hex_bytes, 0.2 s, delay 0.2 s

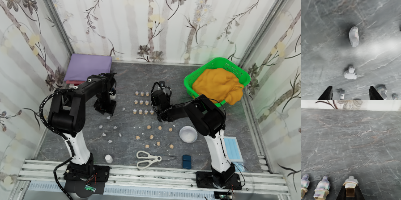R 72 848 620, -3 46 89, 100 1 3, 13. L -221 830 469, -3 99 -11, 97 0 -25, 43. Camera 877, 1 83 56, 100 -2 0

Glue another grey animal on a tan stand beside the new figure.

8008058007F87FF7FEB8A8008008008008008008A5
